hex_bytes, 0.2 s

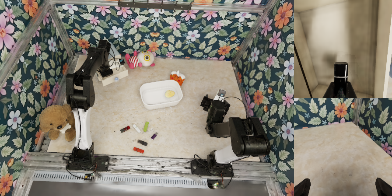R 404 846 537, 36 31 88, 93 -1 -37, 92. L -223 840 712, -4 95 32, 39 31 -87, 16. Camera 944, 2 84 54, 100 -2 0

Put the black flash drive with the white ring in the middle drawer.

8008008008008008000008007FE7EC800800800FCD
